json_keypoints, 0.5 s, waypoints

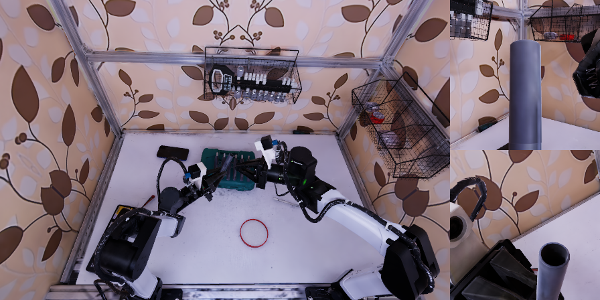R 319 21 303, 29 95 -11, 87 -31 -40, 3. L 334 79 254, 51 -82 25, -85 -53 1, 13. Camera -107 92 909, 63 -3 -77, -2 -100 3
{"right": {"points": [284.3, -92.9, 315.9, 308.6, 24.9, 307.5, 328.6, 17.8, 298.3]}, "left": {"points": [271.9, 177.6, 223.7, 319.8, 70.6, 254.2, 347.5, 87.9, 254.0]}}

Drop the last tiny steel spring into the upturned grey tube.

{"right": {"points": [292.2, -91.4, 338.2, 321.0, 25.5, 339.9, 338.9, 19.5, 333.2]}, "left": {"points": [272.0, 177.5, 223.5, 325.1, 73.9, 254.2, 342.3, 84.7, 254.0]}}
